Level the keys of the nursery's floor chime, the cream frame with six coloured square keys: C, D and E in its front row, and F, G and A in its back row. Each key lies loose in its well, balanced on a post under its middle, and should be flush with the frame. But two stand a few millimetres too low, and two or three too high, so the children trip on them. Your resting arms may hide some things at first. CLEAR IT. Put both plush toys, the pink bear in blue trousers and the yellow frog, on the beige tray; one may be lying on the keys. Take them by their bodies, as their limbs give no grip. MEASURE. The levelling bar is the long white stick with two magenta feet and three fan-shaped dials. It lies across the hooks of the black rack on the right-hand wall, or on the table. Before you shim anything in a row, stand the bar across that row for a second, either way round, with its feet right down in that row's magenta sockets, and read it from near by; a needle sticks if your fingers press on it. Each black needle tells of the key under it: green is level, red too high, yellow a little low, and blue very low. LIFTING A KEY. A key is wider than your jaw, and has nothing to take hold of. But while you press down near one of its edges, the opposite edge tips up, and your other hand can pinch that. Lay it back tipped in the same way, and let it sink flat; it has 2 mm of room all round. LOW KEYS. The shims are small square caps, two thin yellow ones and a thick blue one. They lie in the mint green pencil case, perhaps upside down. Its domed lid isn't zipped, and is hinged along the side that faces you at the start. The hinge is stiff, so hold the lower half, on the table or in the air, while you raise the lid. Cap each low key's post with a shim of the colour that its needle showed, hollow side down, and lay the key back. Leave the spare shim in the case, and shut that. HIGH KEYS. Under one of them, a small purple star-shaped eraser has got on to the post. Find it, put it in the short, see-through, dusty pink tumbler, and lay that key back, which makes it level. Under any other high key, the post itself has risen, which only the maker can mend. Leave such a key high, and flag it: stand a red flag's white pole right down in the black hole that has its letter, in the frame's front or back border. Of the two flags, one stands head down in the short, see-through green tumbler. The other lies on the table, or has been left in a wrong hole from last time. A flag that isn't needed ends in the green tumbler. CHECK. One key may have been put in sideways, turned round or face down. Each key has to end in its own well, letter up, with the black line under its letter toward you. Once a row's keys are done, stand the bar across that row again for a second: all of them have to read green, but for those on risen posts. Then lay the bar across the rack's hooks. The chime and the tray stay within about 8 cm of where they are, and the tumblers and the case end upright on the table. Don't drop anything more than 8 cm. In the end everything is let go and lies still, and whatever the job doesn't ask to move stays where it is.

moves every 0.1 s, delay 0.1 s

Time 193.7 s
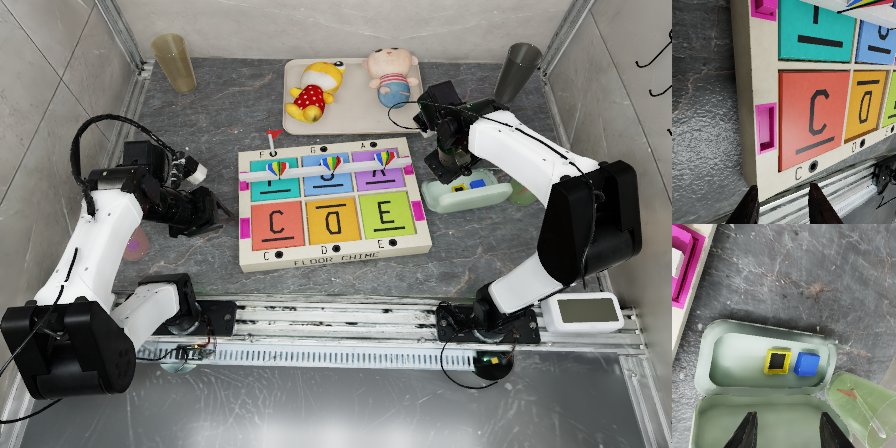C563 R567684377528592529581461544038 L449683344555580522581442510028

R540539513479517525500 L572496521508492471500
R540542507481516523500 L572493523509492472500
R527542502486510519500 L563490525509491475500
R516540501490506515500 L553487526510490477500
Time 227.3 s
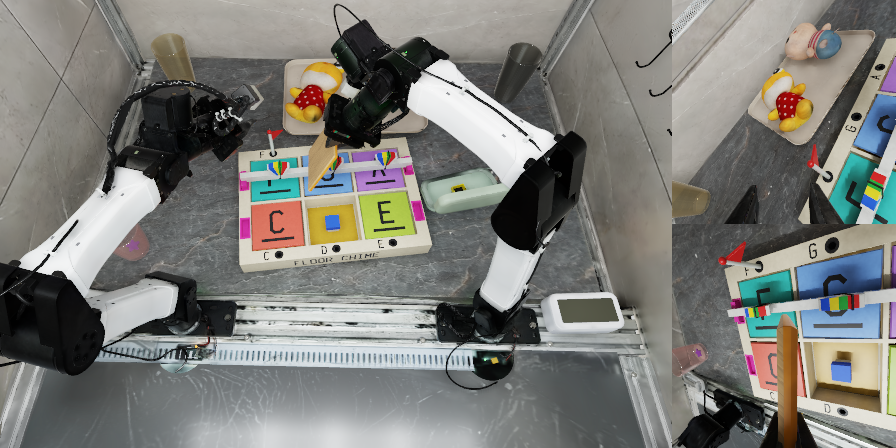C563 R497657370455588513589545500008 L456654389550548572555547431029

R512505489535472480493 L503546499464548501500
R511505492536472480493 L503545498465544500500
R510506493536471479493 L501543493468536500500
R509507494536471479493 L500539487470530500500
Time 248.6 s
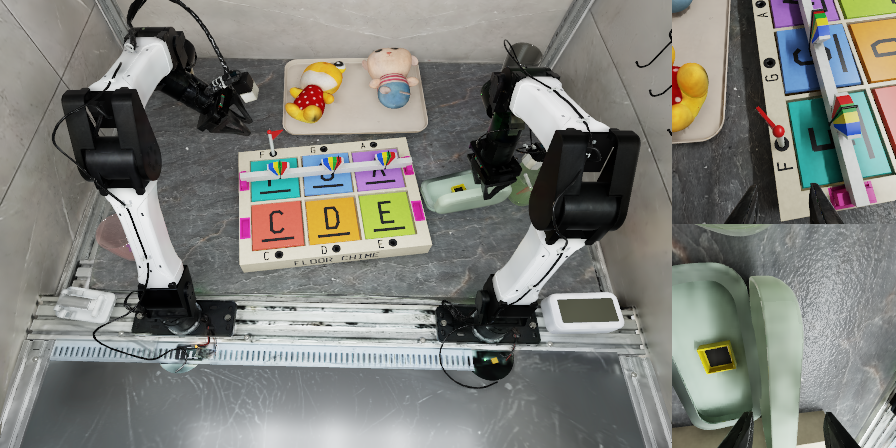C563 R580688364503598479519479404043 L453675398568573498496501400029

R499514499497500499500
R499505498
R500503497
R500503497
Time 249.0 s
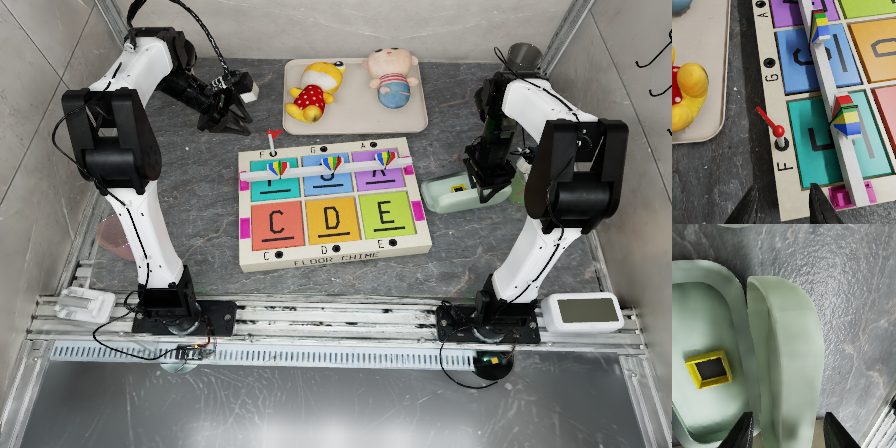C563 R579691365504597477519476405043 L453675398568573498496501400029

R500503497
R500503497
R500501498
hold
hold
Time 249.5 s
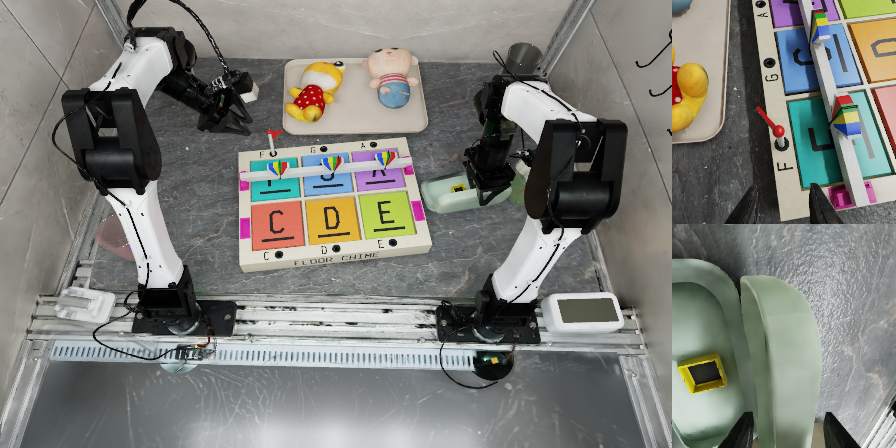C563 R580692364504597476519476405043 L453675398568573498496501400029

hold
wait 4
R499499500501500500465
R500499500500500500465
R500500500500500500482
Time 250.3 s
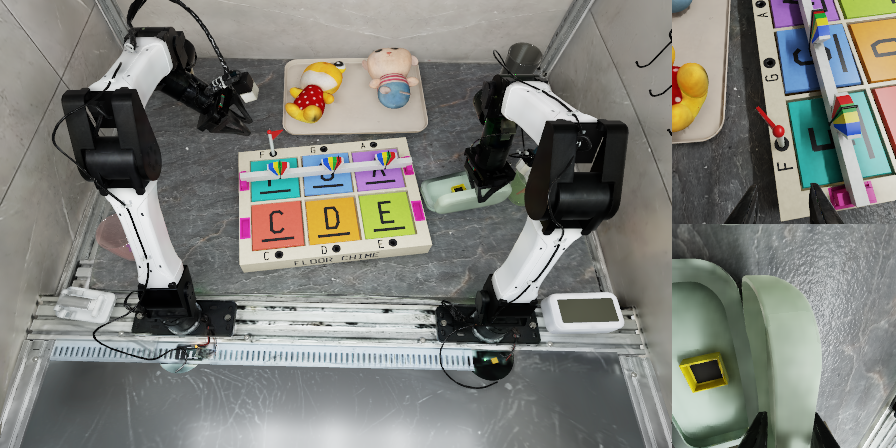C563 R579692364504597476519476405016 L453675398568573498496501400029

R500500501500500500492
R500500501500500500492
R500500501500500500492
R499499502492500498490
R499498504485500496490
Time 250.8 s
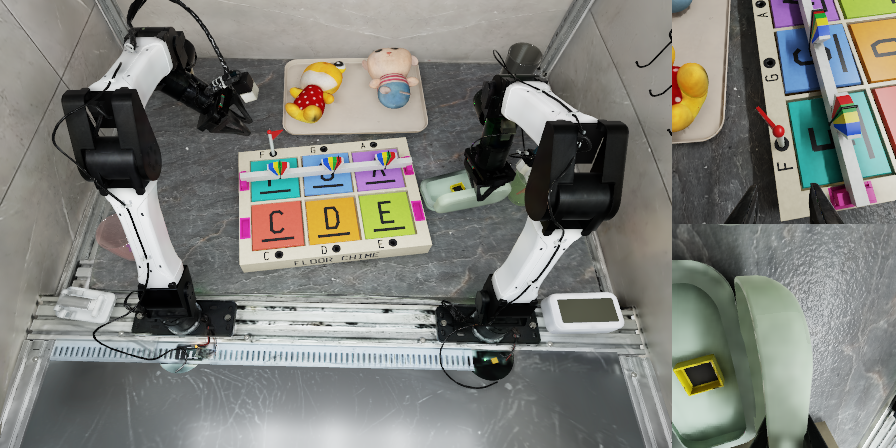C563 R579692364504597476519476405016 L453675398568573498496501400029

R498498508478500495490
R499499505474500494490
R500498496479500495490
R502498490485500496490
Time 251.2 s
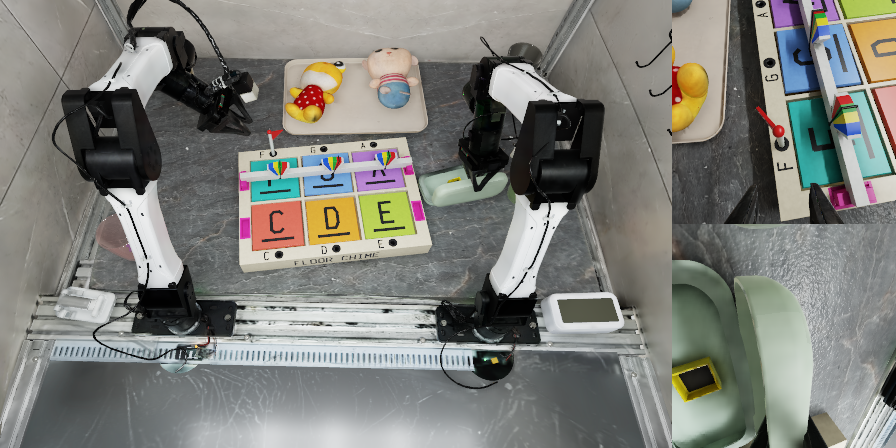C563 R578691370508591460518460410016 L453675398568573498496501400029

R502499488490500498490
R502499489491500498490
R502501492492500499490
R501501493493500499490
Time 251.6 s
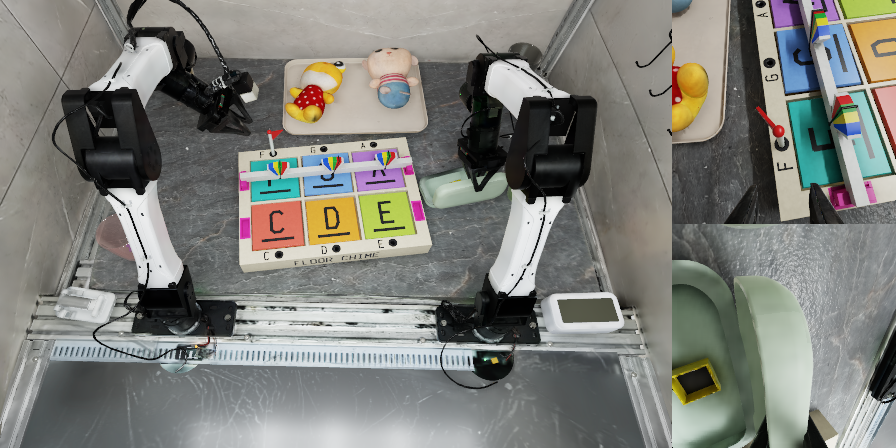C563 R579691368509590457518456412016 L453675398568573498496501400029

R501501494495500499490
R501500494496500499490
R501499495497500500490
R500499496
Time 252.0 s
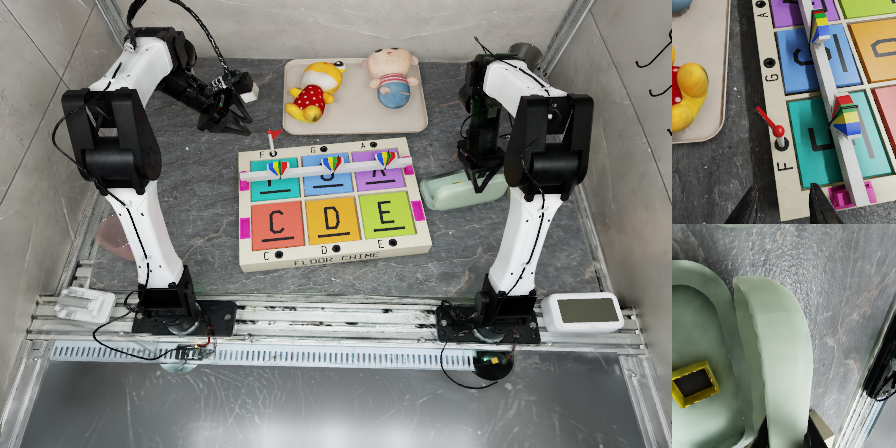C563 R579691368509588454518453413016 L453675398568573498496501400029

R500499497
R500499497
R500499497
R500499497
R500499497
R500499497
R500499497
R500499497
R500499497
R500493498504500501514
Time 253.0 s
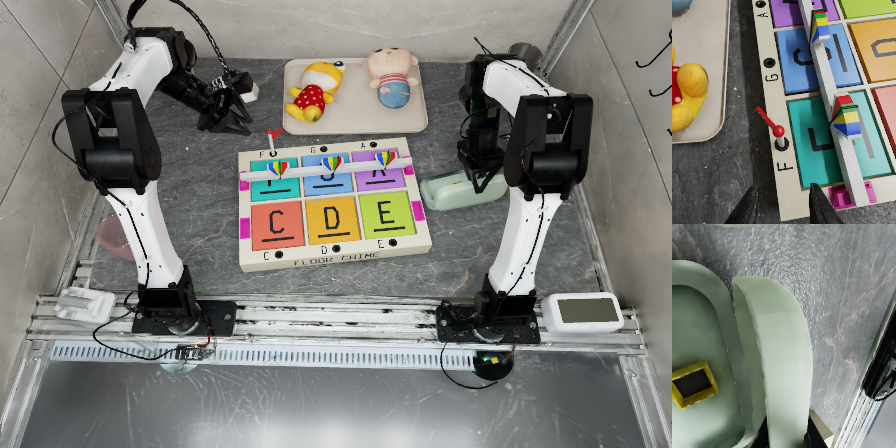C563 R579691368510588454518453414016 L453675398568573498496501400029

R500486500510500503511
R499480501516500504508
R498474505523500506500
R498476507526500506500
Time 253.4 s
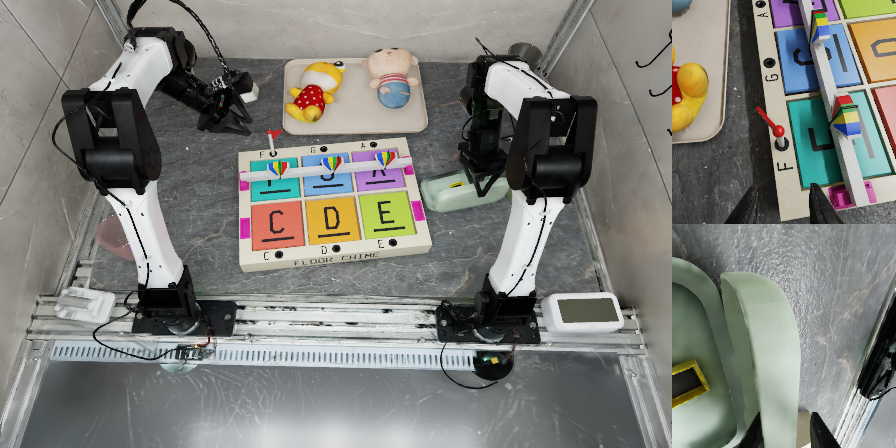C563 R579689365509589455518454413027 L453675398568573498496501400029

R499484508527500506500
R500495514523500505500
R499501521519500504500
R498503527517500504500
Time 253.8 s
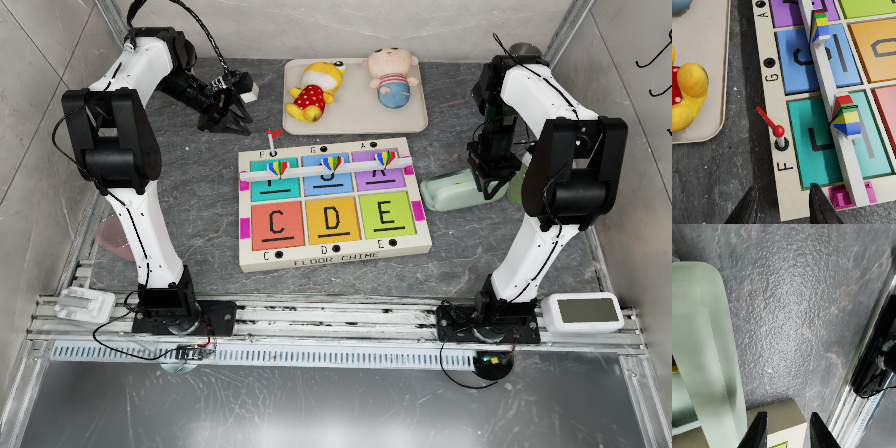C563 R579682360507594466519465408027 L453675398568573498496501400029

R498504526516500503500
R498503525515500503500
R499503524515501503500
R499502522514501503500
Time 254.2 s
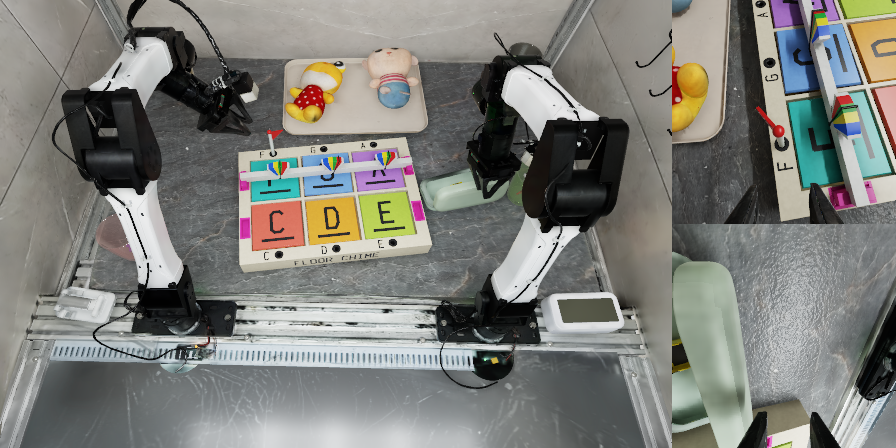C563 R579683361506595469520468407027 L453675398568573498496501400029

R499501520512500502500
R499501517510500501500
R499502514507500500500
R499502509504500500500
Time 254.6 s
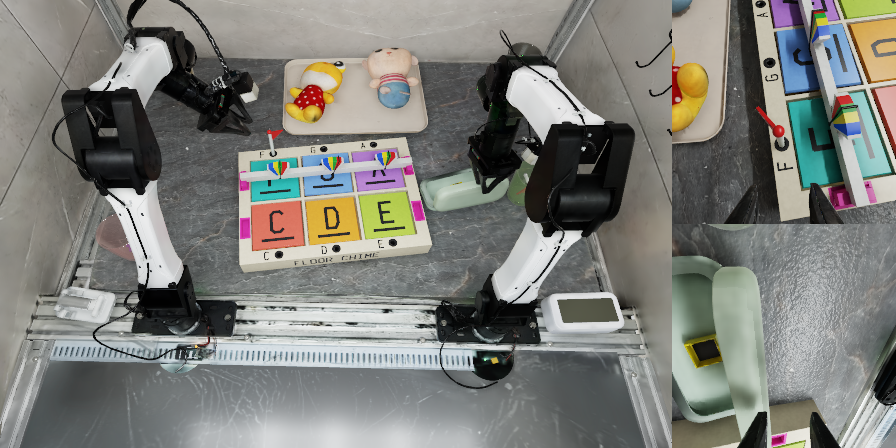C563 R579683365504597476520476405027 L453675398568573498496501400029

R500501505
hold
hold
hold
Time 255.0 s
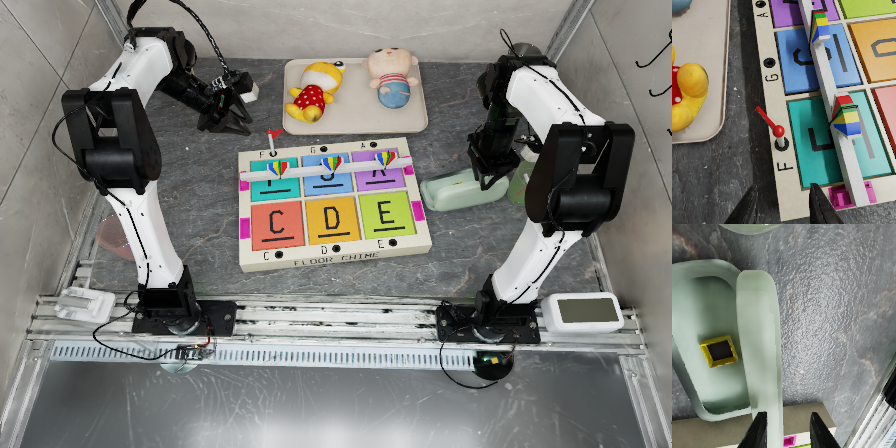C563 R579683367504598479520479404027 L453675398568573498496501400029

hold
R500503499499499500487
R500506499499498500487
R500510499499498500493
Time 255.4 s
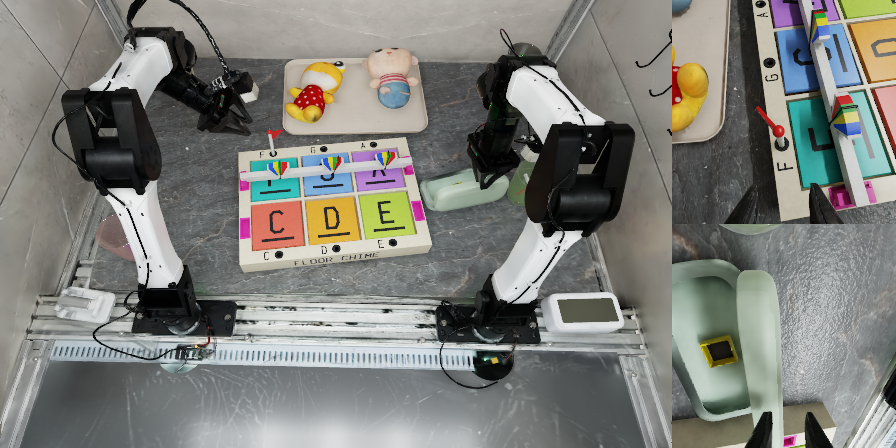C563 R579683367504598479520479404014 L453675398568573498496501400029

R500513499
R500513499
R500512500
R499511506501499500500
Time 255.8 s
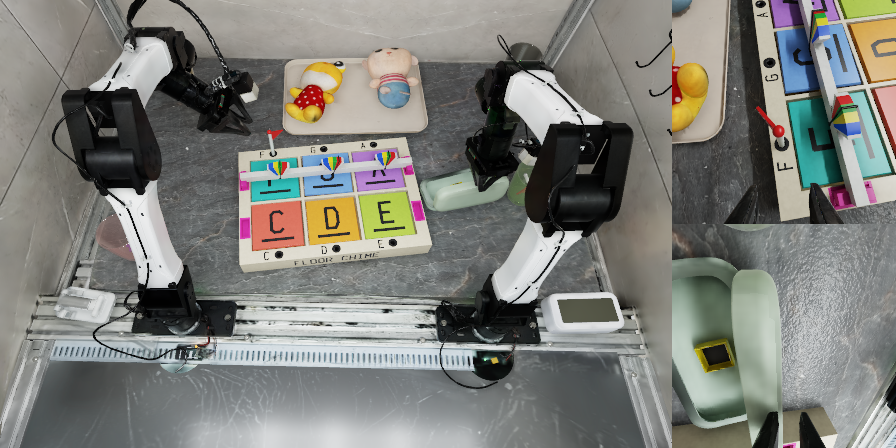C563 R579686366504598479521478405014 L453675398568573498496501400029

R497510513
R495512521503499501500
R493514529503500501500
R492521539505500501500
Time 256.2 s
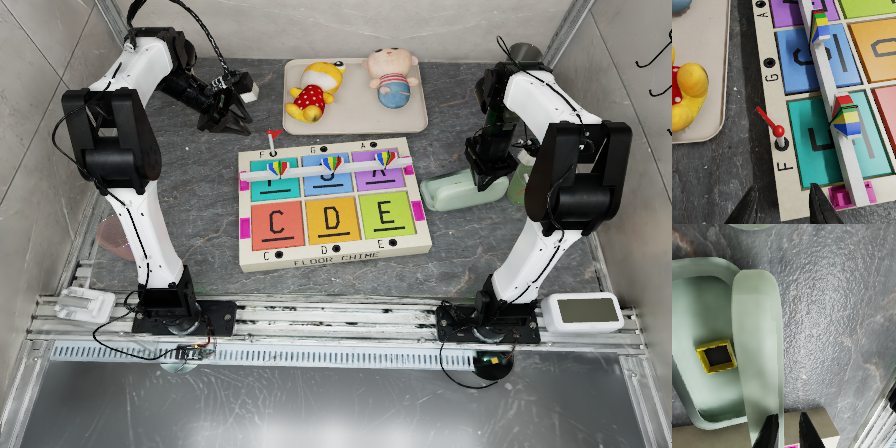C563 R578686368503598480521479404014 L453675398568573498496501400029

R491527543506500501500
R492536539506500500500
R493542531504500500500
R495539519
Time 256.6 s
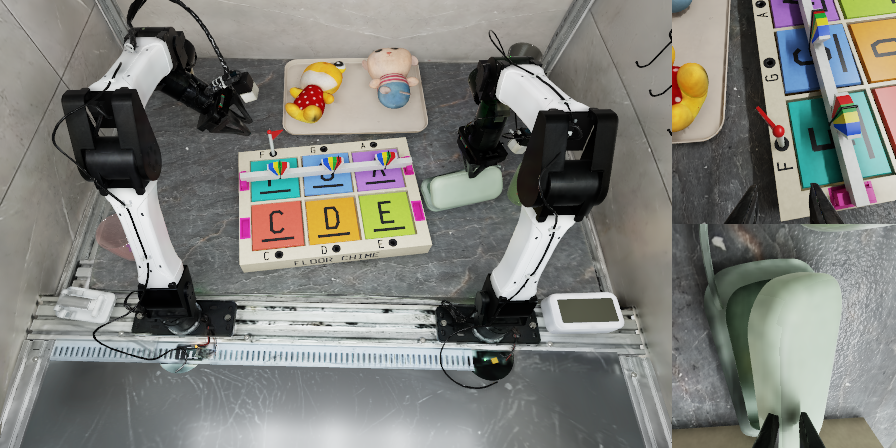C563 R577692379502599487522487403014 L453675398568573498496501400029

R496535509501501500500
R497525503
R498517501
R498512500
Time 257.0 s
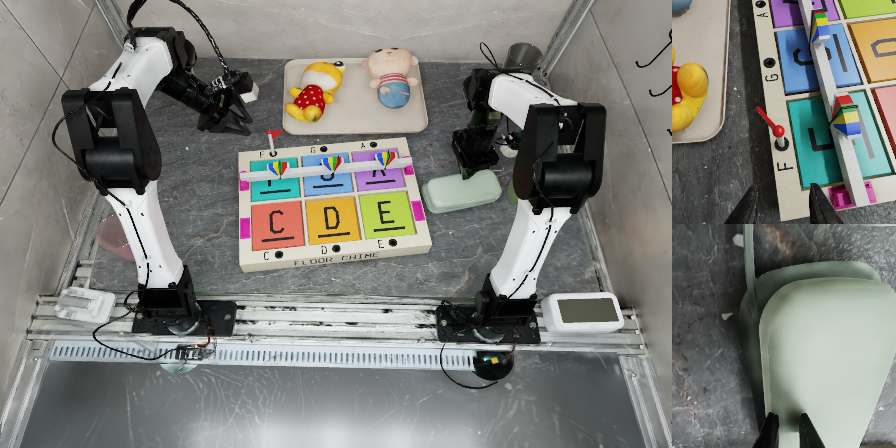C563 R576699382502600490522490403014 L453675398568573498496501400029

R498511500
R498511499
R498510499
R498510499
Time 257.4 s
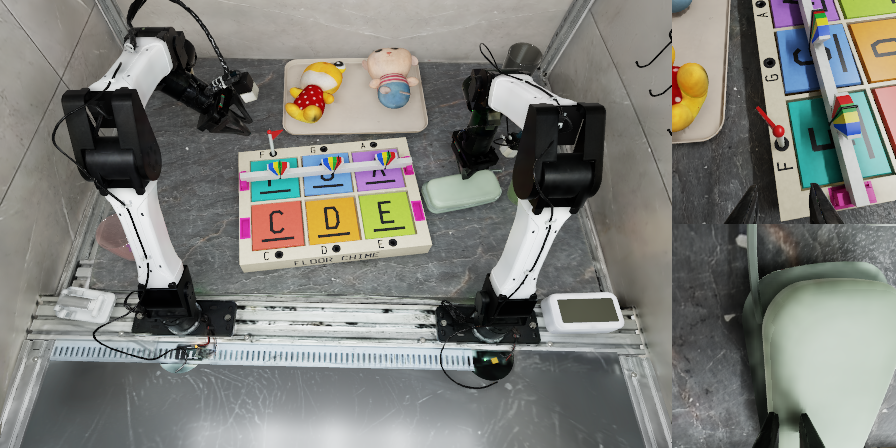C563 R576700383502600491521490403014 L453675398568573498496501400029

R498507498
R498506498
R498506498
R498506498
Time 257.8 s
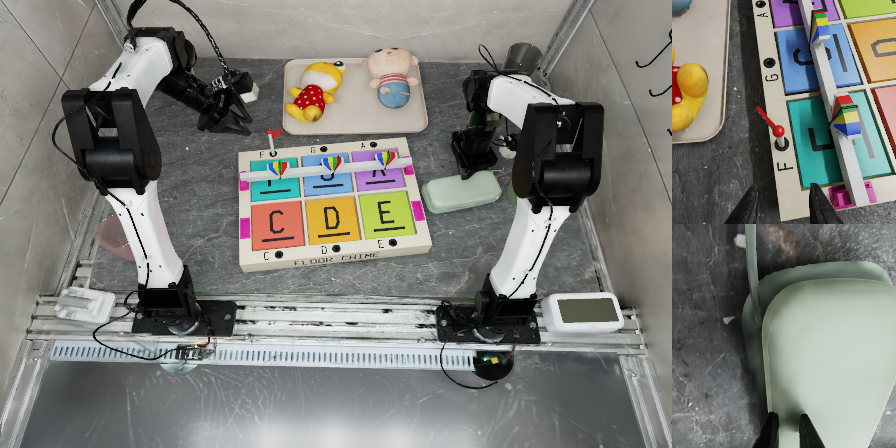C563 R576700383502600490521490403014 L453675398568573498496501400029

R498505498
R498505498
R498505498
R498505498
R498505498
R498505498
R498505498
R498497498 L505516501499499500500
R498489498 L509533502
R498482498 L516542502499498501500
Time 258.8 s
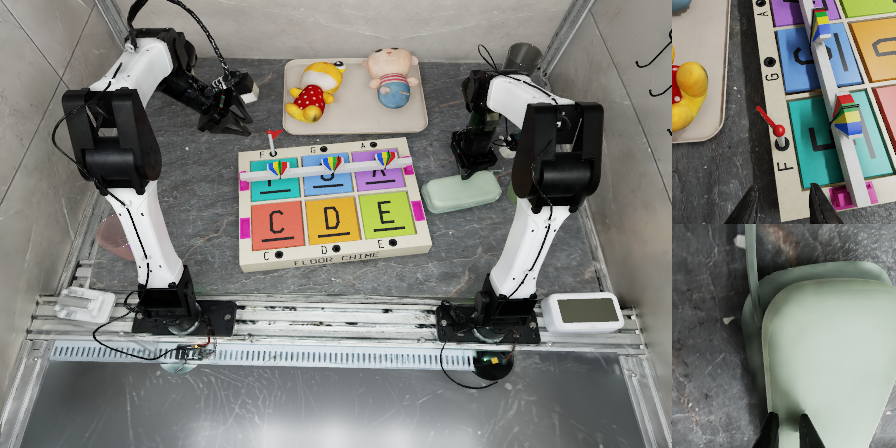C563 R576700383503599490520490403014 L453678398568573497497500400029

R498476498 L522542506
R499477499 L519528509
R501480500 L511517510503499501500
R501485500 L503509509
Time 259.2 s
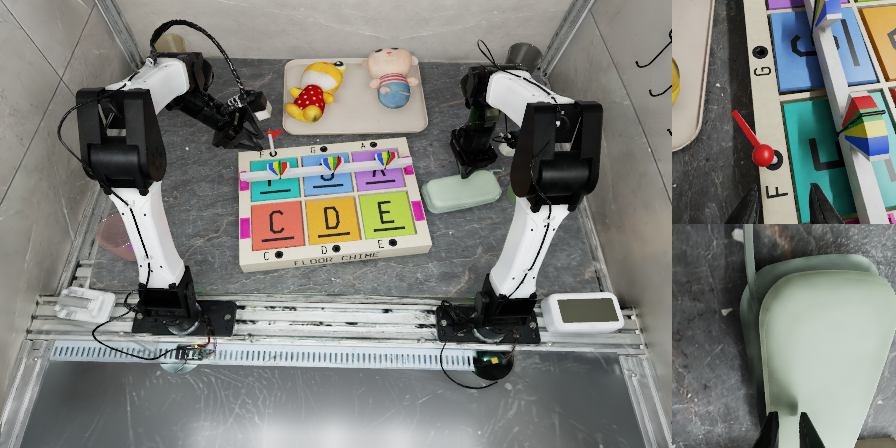C563 R575698382502599487521487403014 L459687397568573498497500400029

R501485501 L501508505
R501486502 L500508502
R501486502 L500508501
R501487503 L500507500
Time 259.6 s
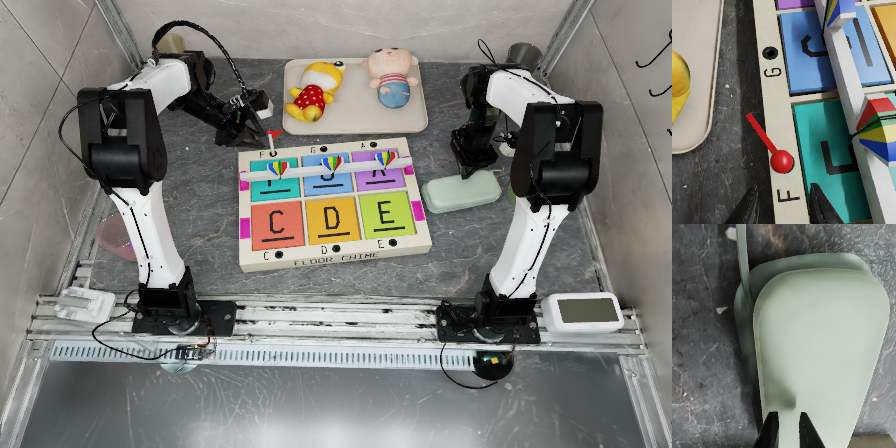C563 R575697382502599487521486403014 L459687399568573500498501400029

R501489502 L500506500
R501491501 L500503500
R501493501
R500494501
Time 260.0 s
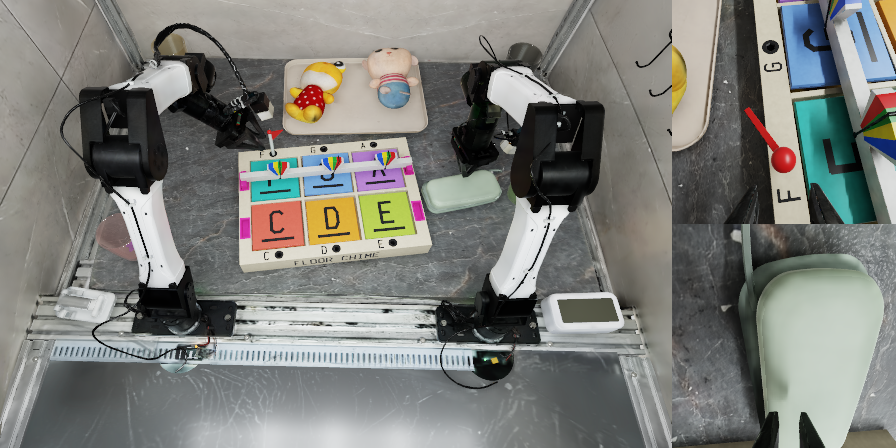C563 R575695382502599487521487403014 L458689399567574499499500400029

R500496501
hold
hold
hold
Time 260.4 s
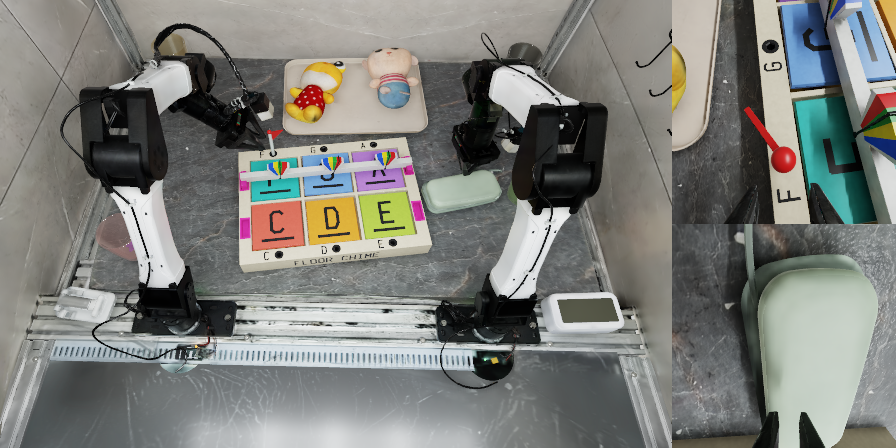C563 R575694382502599488521488403014 L458689399567574499499500400029

hold
L506504499
L511509499
L514513499
L514515499
L512514502
L510514503
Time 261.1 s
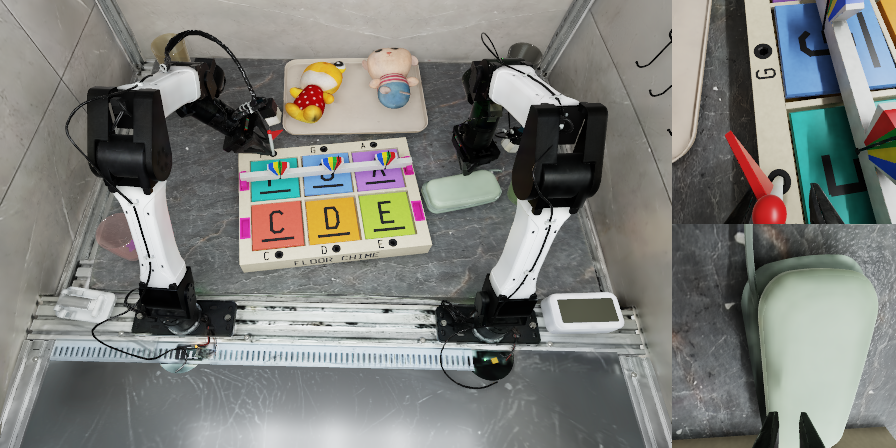C563 R575694382502599488521488403014 L463693398567574498497499400029

L507509503
L504506503
L501503503
L500502502
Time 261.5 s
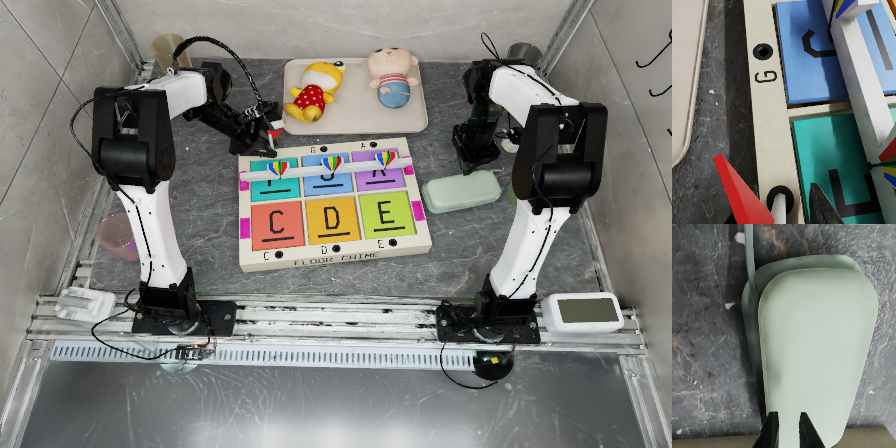C563 R575694382502599488521488403014 L465695398567574499498500400029

L500502501
hold
hold
hold
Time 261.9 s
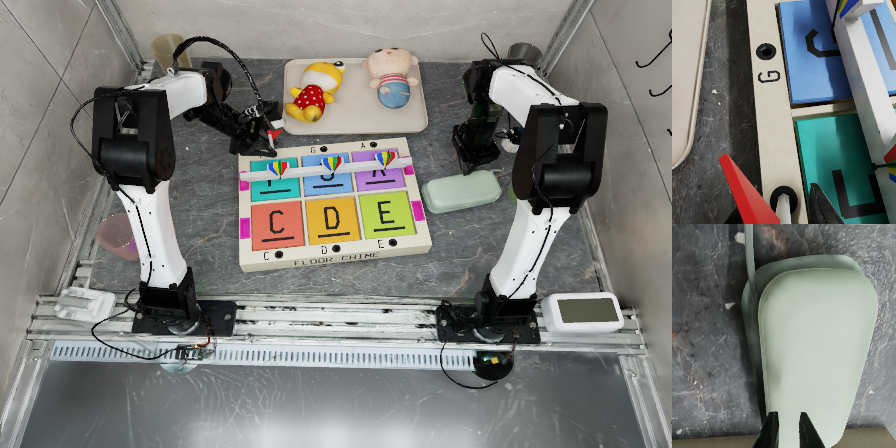C563 R575694382502599488521488403014 L465695399567574499498500400029

hold
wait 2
L500500499500501499495
L500500499500501499495
L500500500500501499495
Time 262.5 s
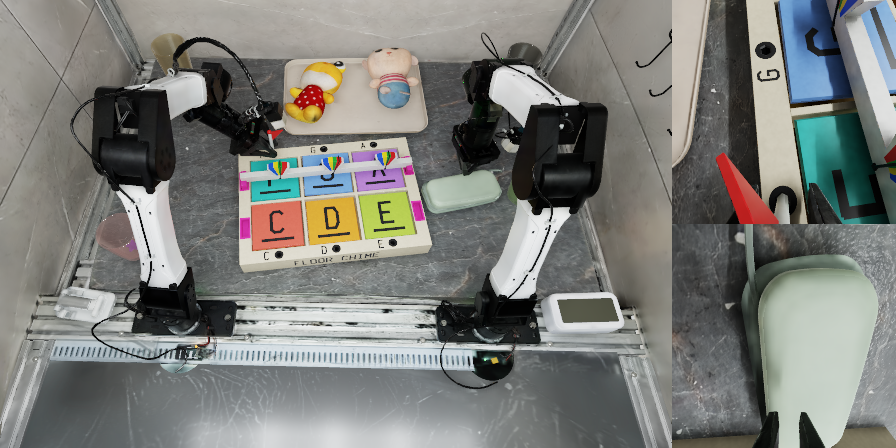C563 R575694382502599488521488403014 L465695398567574499498500400025

L500499500500500499495
L500498500500500499495
L500498500501500499495
L500498500500500499495
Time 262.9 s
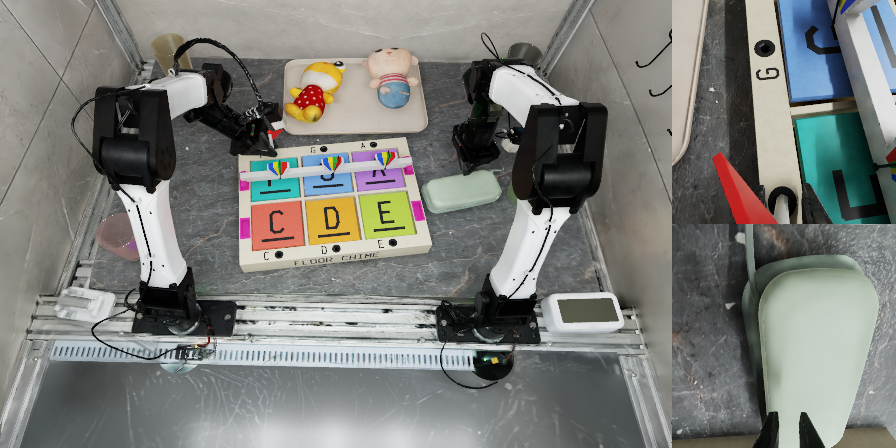C563 R575694382502599489521488403014 L465696398567574498498499400018

L500498500501501499495
L501497501501500499495
L501497500500500499495
L501498500500500500495
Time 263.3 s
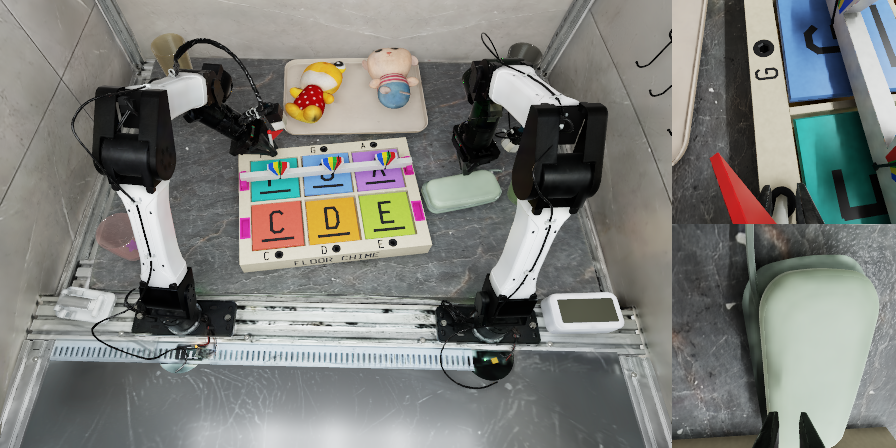C563 R575694382502599489521488403014 L465696398568574498498500400011

L500498500500500500495
L500498500500500500495
L500498500500500500495
L500498500500500500495
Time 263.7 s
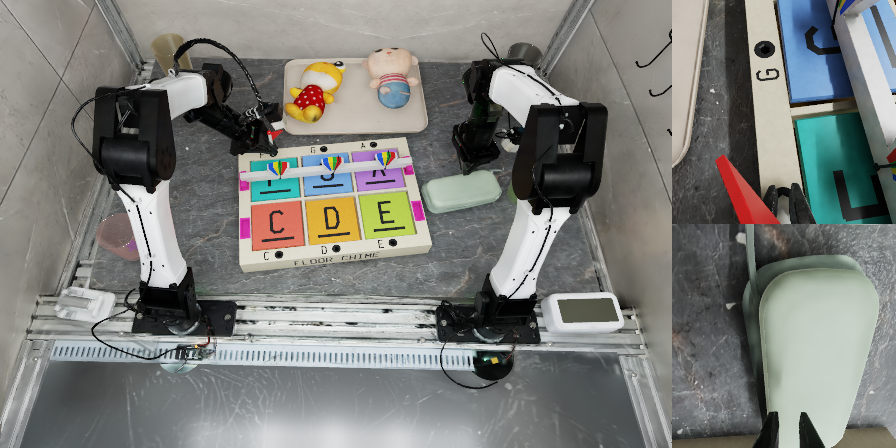C563 R575694382502599489521488403014 L465696398568574499498500400006

L500498500500500500495
L500498500500500500509
hold
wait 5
L500497500
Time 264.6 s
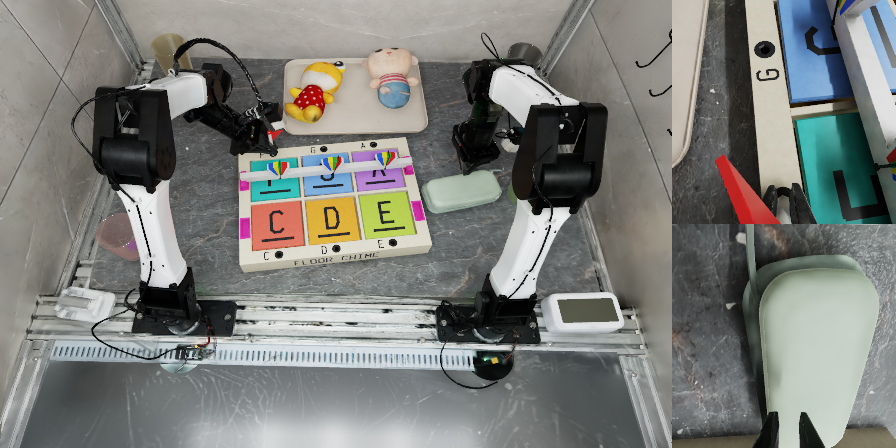C563 R575694382502599489521488403014 L465696398568574499498500400007

L501496500
L501494500
L500493500
L501491500
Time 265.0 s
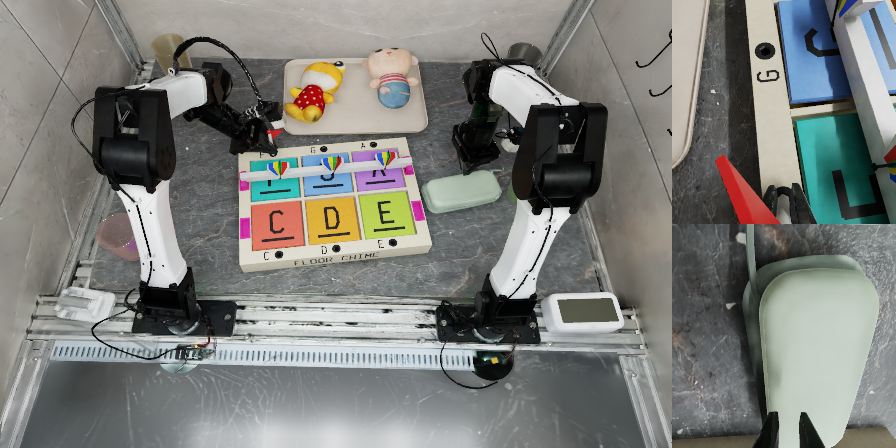C563 R575694382502599489521488403014 L465695398568574498498500400007

L501489500
L500486500
L501483500
L501477500
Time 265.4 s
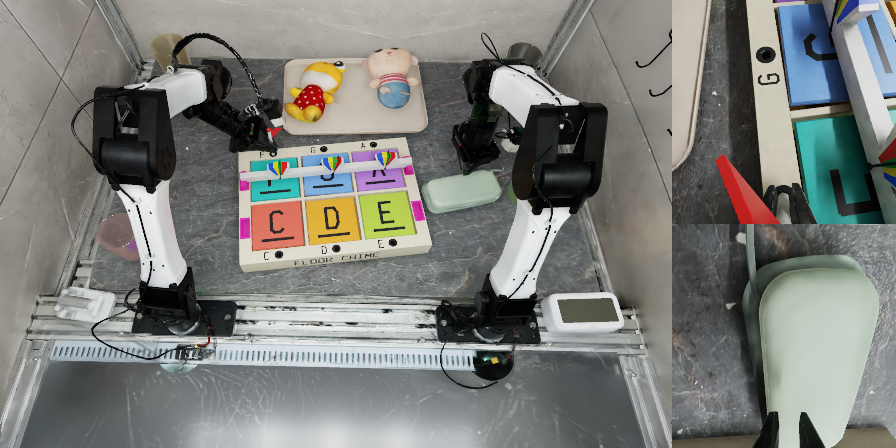C563 R575694382502599489521488403014 L465693398567574497498499400007

L500472500
L500476500
L501482500
L501490500
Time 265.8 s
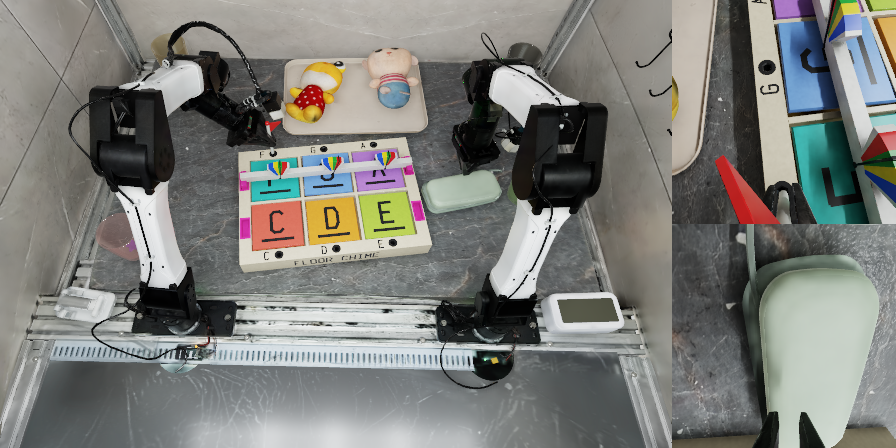C563 R575694382502599489521488403014 L465688398567574497498498400007

L501493502
L501493504503500500500
L501493504504500500500
L501493504504500500500
